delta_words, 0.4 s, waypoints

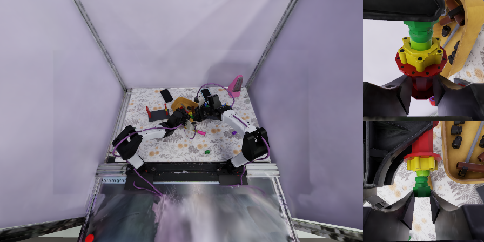R 80 792 489, -74 61 28, 53 28 80, 27. L -1 797 546, 52 41 75, -23 91 -33, 34. Camera 958, -2 86 51, 100 2 0

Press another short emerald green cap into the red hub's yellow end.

R left 2 away 3 tipaway 0 close 27 L right 2 down 2 near 1 tipaway 0 close 34
